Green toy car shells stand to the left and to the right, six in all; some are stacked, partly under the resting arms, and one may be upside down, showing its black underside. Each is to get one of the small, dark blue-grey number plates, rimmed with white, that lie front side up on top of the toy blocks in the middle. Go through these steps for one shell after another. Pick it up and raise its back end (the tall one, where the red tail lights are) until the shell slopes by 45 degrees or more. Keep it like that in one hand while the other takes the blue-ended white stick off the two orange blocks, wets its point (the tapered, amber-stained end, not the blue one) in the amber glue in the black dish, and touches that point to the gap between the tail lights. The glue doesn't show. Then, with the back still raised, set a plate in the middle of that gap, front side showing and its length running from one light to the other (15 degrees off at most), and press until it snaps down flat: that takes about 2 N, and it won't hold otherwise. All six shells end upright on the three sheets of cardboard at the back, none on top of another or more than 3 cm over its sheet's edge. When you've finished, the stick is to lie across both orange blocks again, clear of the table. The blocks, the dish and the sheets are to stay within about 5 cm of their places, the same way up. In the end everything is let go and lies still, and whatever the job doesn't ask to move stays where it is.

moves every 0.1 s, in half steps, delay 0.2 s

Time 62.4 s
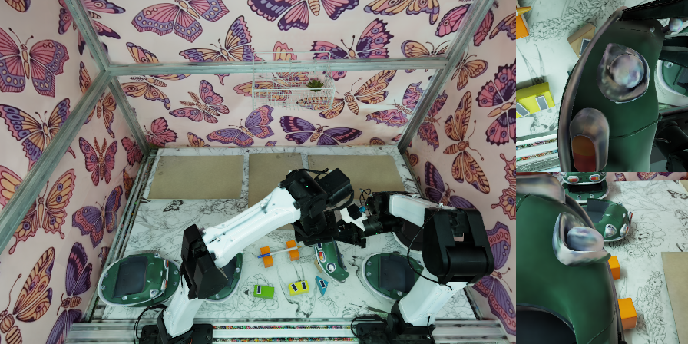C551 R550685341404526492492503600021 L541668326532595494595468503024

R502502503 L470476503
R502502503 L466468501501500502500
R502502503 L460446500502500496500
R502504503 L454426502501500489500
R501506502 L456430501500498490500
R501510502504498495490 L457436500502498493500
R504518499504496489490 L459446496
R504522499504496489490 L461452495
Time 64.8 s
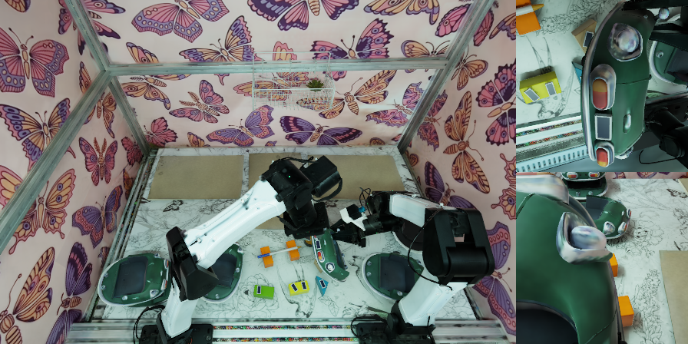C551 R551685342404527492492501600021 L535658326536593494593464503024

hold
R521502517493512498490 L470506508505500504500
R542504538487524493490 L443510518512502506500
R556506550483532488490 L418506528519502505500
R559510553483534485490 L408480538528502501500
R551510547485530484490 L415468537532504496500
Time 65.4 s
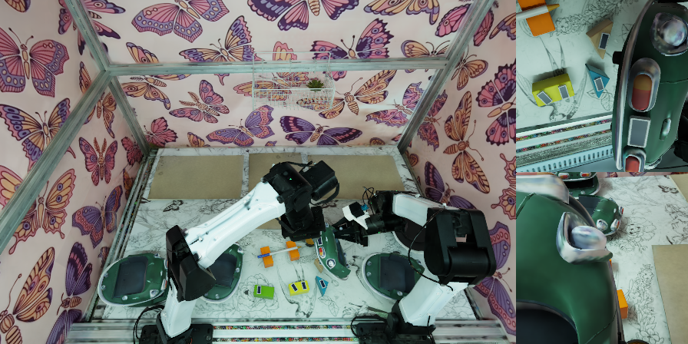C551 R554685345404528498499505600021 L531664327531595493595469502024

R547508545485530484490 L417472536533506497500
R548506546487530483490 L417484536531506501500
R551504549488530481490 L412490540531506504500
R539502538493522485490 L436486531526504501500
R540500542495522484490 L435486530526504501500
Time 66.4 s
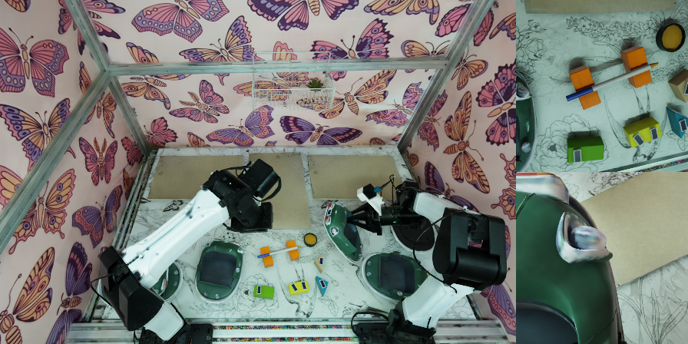C551 R571689359412543521534525590021 L499666338525595517597476493024

R553498553494530482490 L417494533529506505500
R545496546498524484490 L435488527525504503500
R547494548499526483490 L438484530527506502500
R551498549497528482490 L434486533528508504500
R557500555494530482490 L417492536529506505500
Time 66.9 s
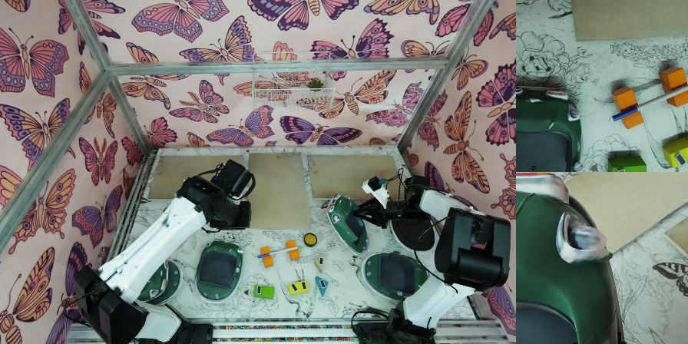C551 R578690365419551529548529583021 L486667343522594527597480488024

R549496551498524484490 L438486527528506504500
R550500552498526484490 L441484528528508504500
R552508551495528484490 L439486532531510504500
R560510555491532482490 L421490538532506506500
R552504551498526484490 L443486528527508502500
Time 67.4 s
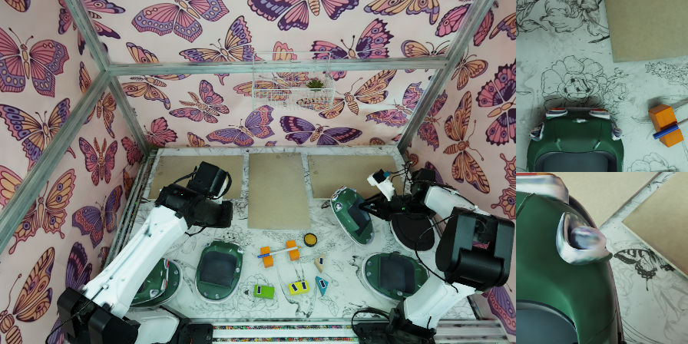C551 R585690371427558536561531573021 L472669348519591537598486485024

R553502553497528482490 L449482529528510504500
R557502555497530482490 L444484533530512502500
R565502561495532481490 L428488535531510504500
R556500553499526483490 L449484529527510502500
R556502553498528481490 L454480532530514502500
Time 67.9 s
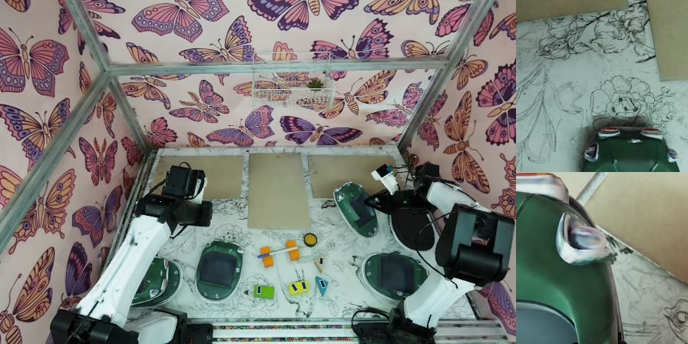C551 R592692377437567540573534560021 L457671353514587547598492484024

R559502553497530482490 L450480536532514503500
R566500563495534481490 L430484536536512505500
R556498553499526483490 L450478531531510504500
R567498557495532481490 L483470523527512502500
R577500564493538478490 L506466521521512501500
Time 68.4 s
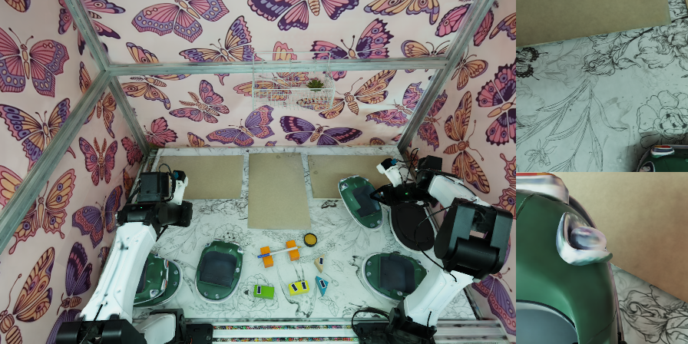C551 R600694384448574542583533545021 L442674357512582556599497483024

R569498560494534479490 L510470513517510499500
R576502563493538478490 L510474507513508497500
R582502561489542476490 L508476507513506497500
R571500556493536478490 L509476506513504497500
R576500560492538476490 L506478505510502497500
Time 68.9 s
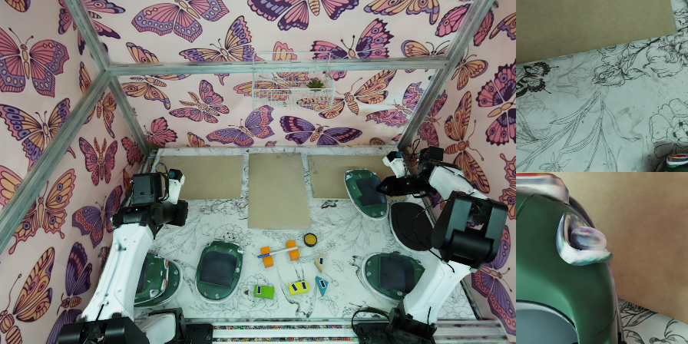C551 R609696392461582543592529528021 L441673359513579559598500479024

R581500559489542476490 L505486504506502498500
R571496556493536478490 L502496503
R577498557492538476490
R580500555489542476490
R570496552493536478490
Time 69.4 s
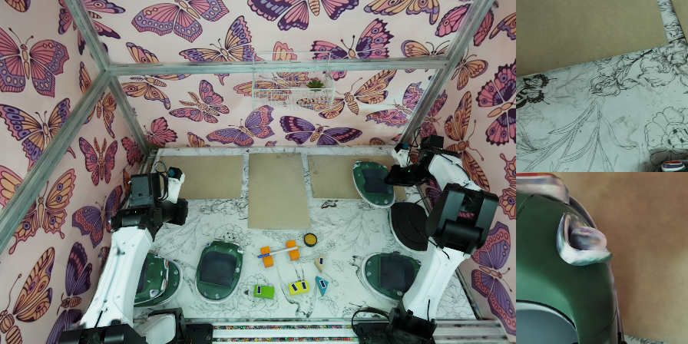C551 R620698401478589539597522506021 L442670360515576563597499477024

R571502554492536476490
R570506552490536477490
R559500548496528478490
R547514545498522481490
R534520534499514486490
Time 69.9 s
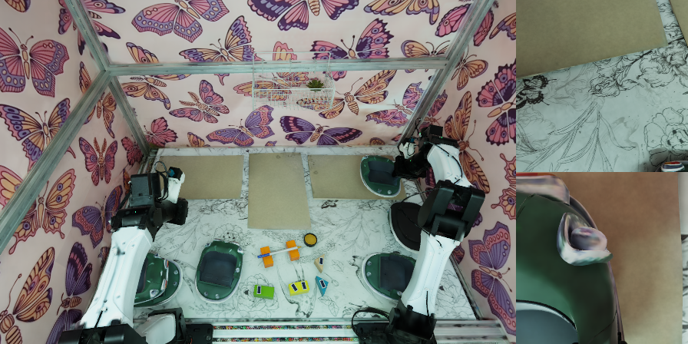C551 R631700411492594534598513485021 L442670360515576563597499477024

R530512542505510486490
R526516538507508487490
R522514531507506487490
R523510533510506487490
R521506534512504486490
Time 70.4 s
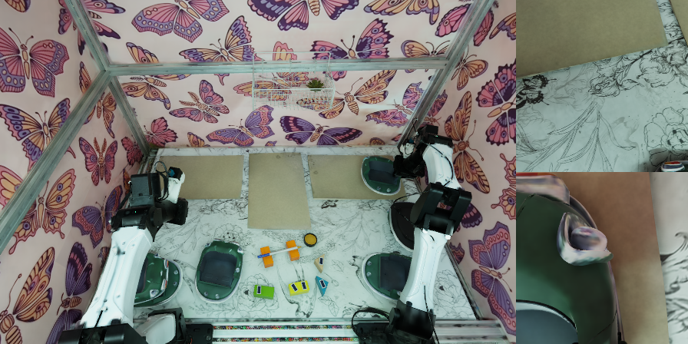C551 R634706414496596528597511479021 L442670360515576563597499477024

R521504534512504486490
R522500536515504486490
R521504537516504485490
R521510534515504486490
R520510533515504486490
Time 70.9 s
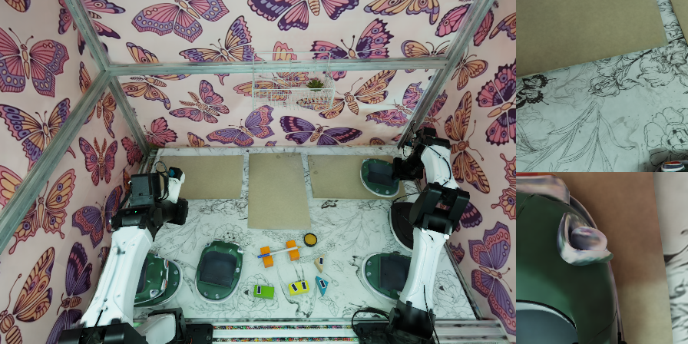C551 R634709414496596527597511478021 L442671360515576563597499477024

R522504531513504485490
R521504527512504486490
R519502525510504487490
R520502523509504486490
R519502521507504487490
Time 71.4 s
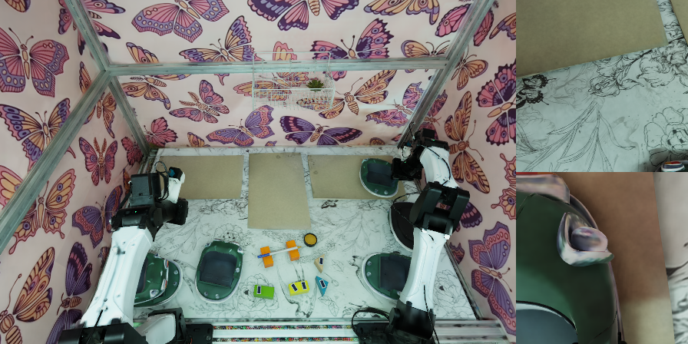C551 R634711415496596529597511478021 L442671360515576563597499477024

R519502521507504487490
R517502519509504488490
R516500518507504490490
R514500512506504491490
R513500507502502493490
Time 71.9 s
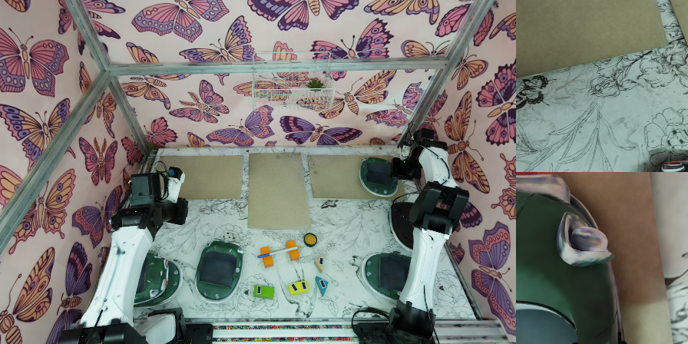C551 R635711417498595532597509478021 L442670360515576563597499477024

R510500503
R506500498
R503500498
hold
hold
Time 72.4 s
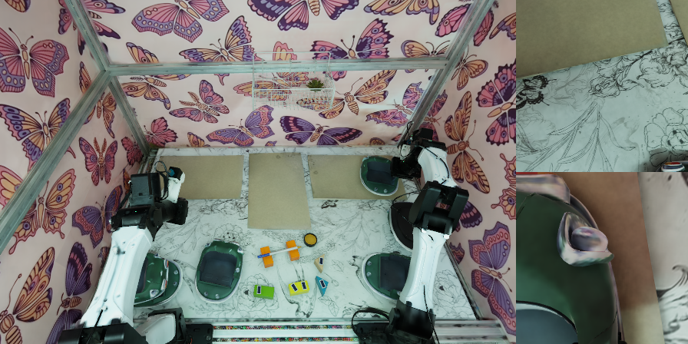C551 R636711418501594533597506478021 L442670360515576563597499477024

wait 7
R499500498498500501518
R499500498498500501518
R499500498498500501516
R498498504
R498498507
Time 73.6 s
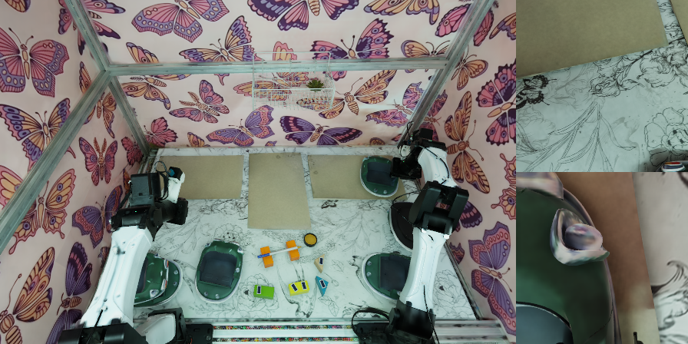C551 R636711417503595532597505477037 L442670360515576563597499477024

R498498507
R496474501
R495446496
R488422484
R481414472
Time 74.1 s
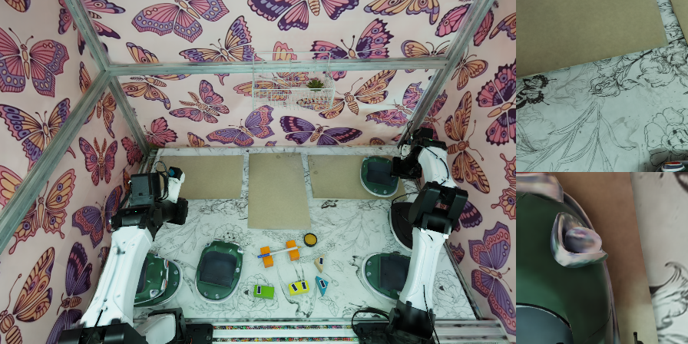C551 R637709418503595532597505477037 L442670360515576563597499477024

R454428462498500504507
R435418464500500503507
R429414476
R422416487509498498500
R420430481506500498500
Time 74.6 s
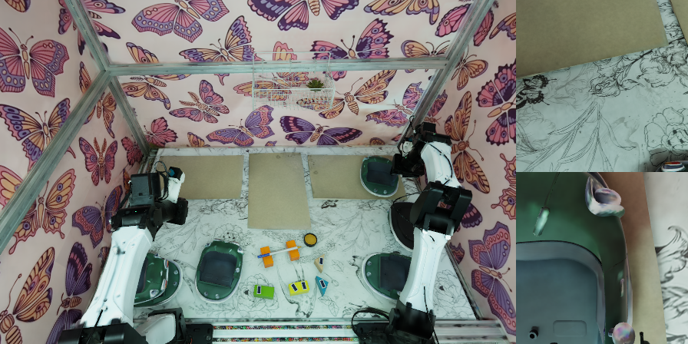C551 R630699413501596529597506478044 L442670360515576563597499477024

R421440475
R446448486508504497500
R449446483510504497500
R447444477510504497500
R434442470510504497500
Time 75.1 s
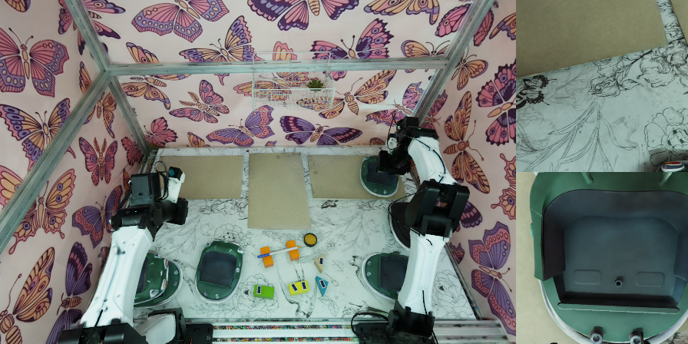C551 R615694409499596528598506481044 L442670360515576563597499477024

R451444482512504496500
R444444480513504497500
R445452471510504497500
R436456456508504497500
R454456470510504497500
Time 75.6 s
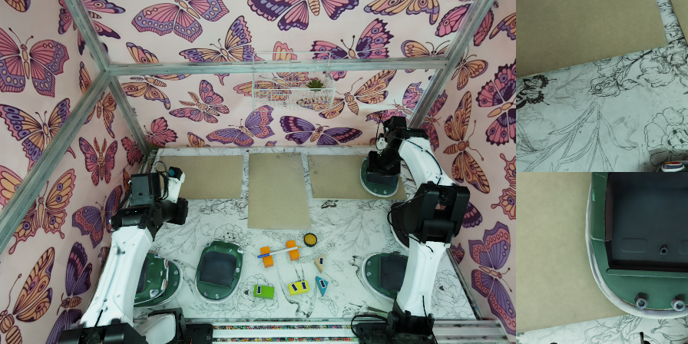C551 R603689404499596528598506481044 L442670360515576563597499477024

R452454467513504497500
R452458461512506499500
R446462446510506497500
R458460464512504499500
R458464462512504499500
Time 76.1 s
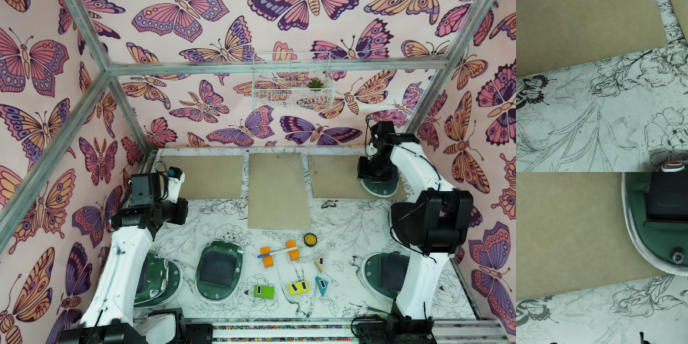C551 R592687395500596527598505481044 L442670360515576563597499477024

R460468455512504499500
R456476436509504498500
R465472454510504497500
R466472456513504497500
R468478449512506499500
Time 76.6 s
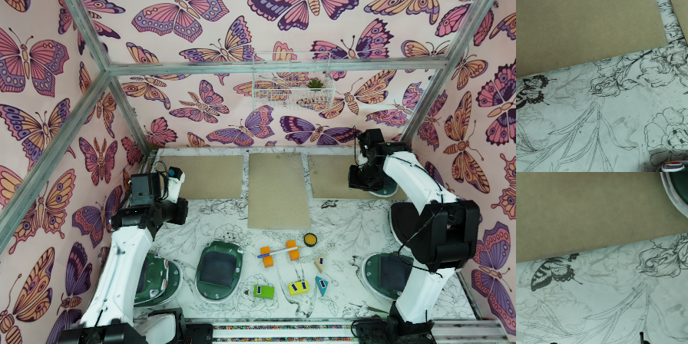C551 R581685383500596527598505483044 L442670360515576563597499477024

R464488430510506500500
R472480451510504500500
R462480464513504500500
R451486469510506500500
R449494463507506500500
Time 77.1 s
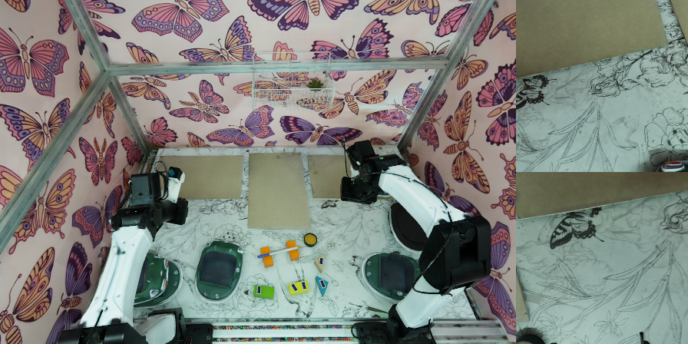C551 R573684373500596529598506483044 L442670360515576563597499477024

R435492471506506501500
R435488487507508500500
R425488494506508501500
R419490496504508499500
R421498495502508499500
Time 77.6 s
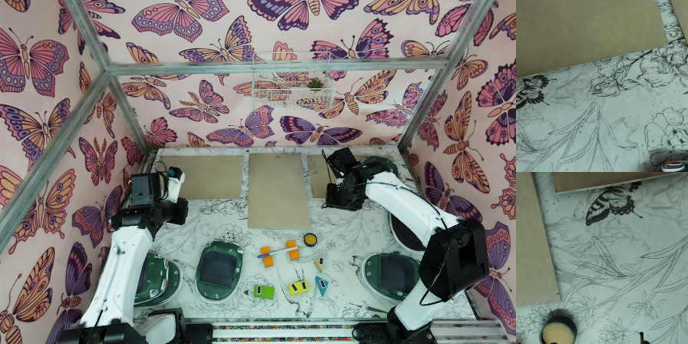C551 R560684368499596529599506484044 L442670360515576563597499477024

R424500490500508497500
R454496492502510499500
R453496488503510498500
R448496485503510498500
R431498482502508496500
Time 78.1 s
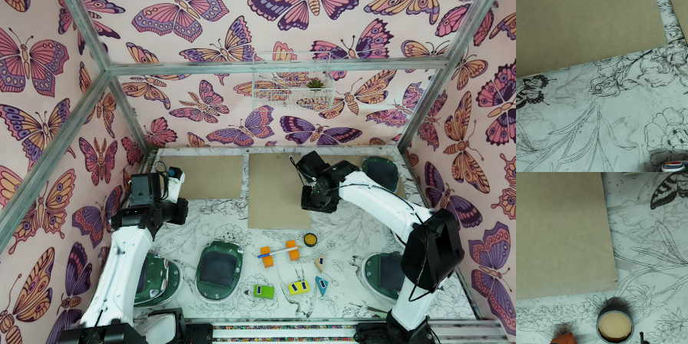C551 R543685366498596528599506485044 L442670360515576563597499477024

R448500485502506496500
R454502480502506496500
R453500475504508495500
R438500475505508496500
R450498478505506496500
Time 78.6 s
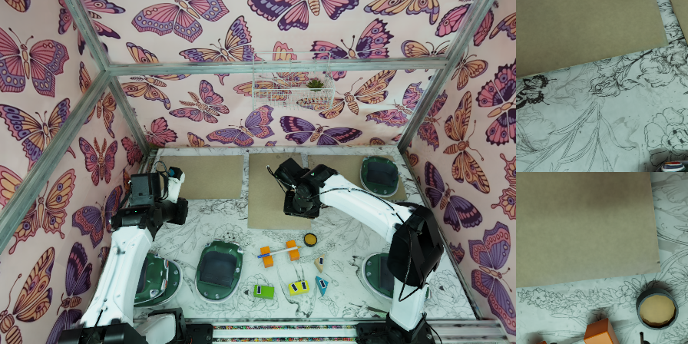C551 R530687363499596527599505484044 L442670360515576563597499477024

R455502474503506498500
R455502471505508496500
R442502467505506496500
R455502471505504496500
R457504467505506496500
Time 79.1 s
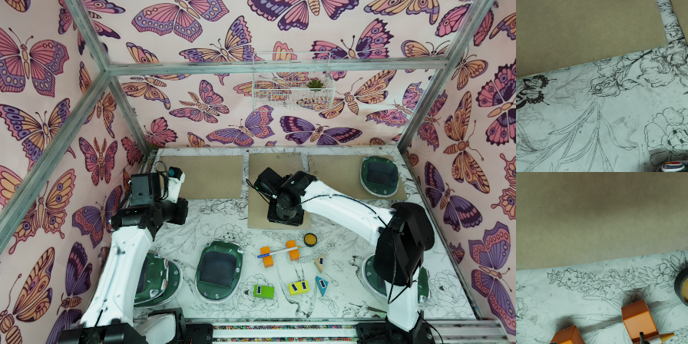C551 R516688356499596528599505484044 L442670360515576563597499477024

R460504465506508495500
R450504461508508497500
R461502469508504497500
R464504462506504495500
R464504462506506495500
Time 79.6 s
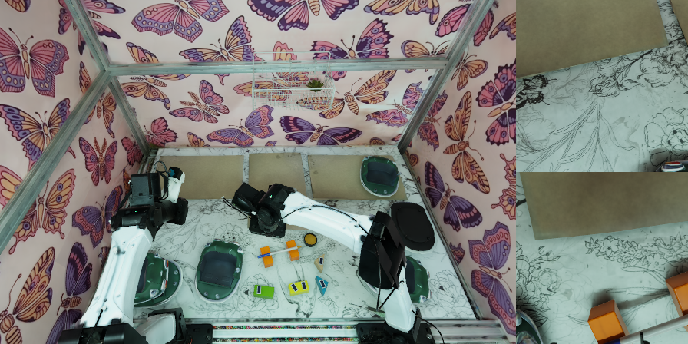C551 R503691347499596528599506486044 L442670360515576563597499477024

R455506454508506497500
R469506463508506497500
R470506458506506495500
R470506458508506497500
R462506454509506498500
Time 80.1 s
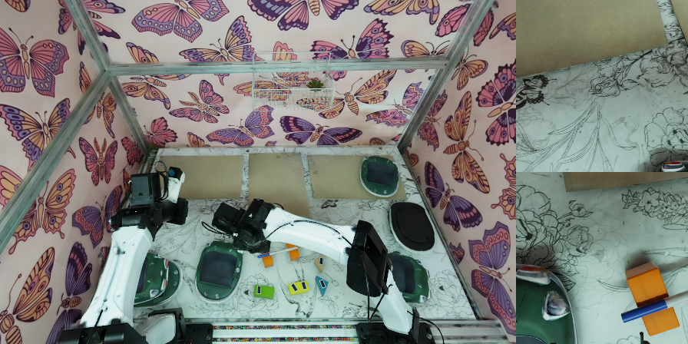C551 R494693339499596529599506486044 L442670360515576563597499477024

R474506459508504497500
R479504463508504497500
R488502474509506496500
R490500477509506496500
R493502480509506496500
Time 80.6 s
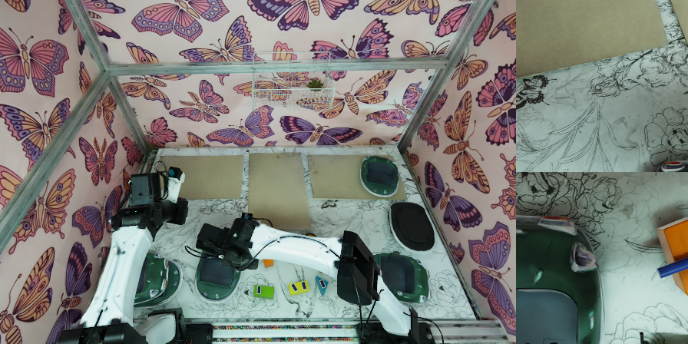C551 R486695329498595530599506486044 L442670360515576563597499477024

R495500481508504497500
R499500486506504495500
R500498490508504497500
R500498493508504497500
R501498492506502495500
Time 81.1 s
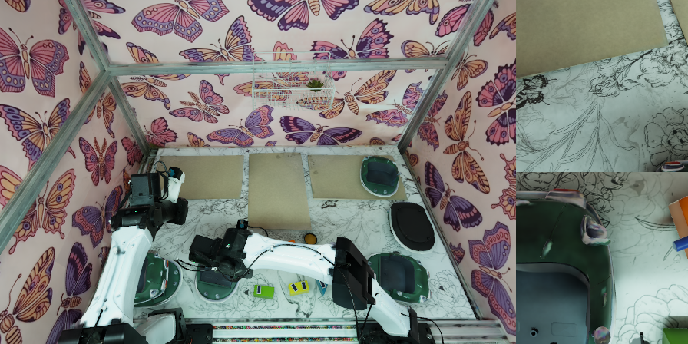C551 R483696324498595531599506485044 L442670360515576563597499477024

R500500490506502495500
R502498496506502495500
R507498500506502495500
R510496503506502495500
R511494504508502497500
